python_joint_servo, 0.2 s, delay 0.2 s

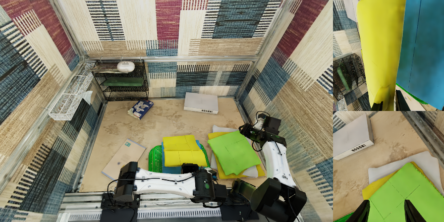R joints -27 64 52 -36 -19 11, 303 -400 186, 69 0 -73, -38 -86 -35, 50. L joints -94 110 102 -93 -48 -7, 102 -31 214, 73 7 -68, -68 6 -73, 17. Camera -112 60 890, 63 -1 -77, -3 -100 -1
right.servo_j([-0.480, 1.124, 0.902, -0.627, -0.335, 0.185])
right.gripper.move(0.050)
left.servo_j([-1.644, 1.915, 1.782, -1.620, -0.832, -0.127])
left.gripper.move(0.017)

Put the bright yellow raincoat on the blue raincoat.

right.gripper.move(0.051)
left.servo_j([-1.719, 1.930, 1.640, -1.478, -0.793, -0.261])
left.gripper.move(0.000)
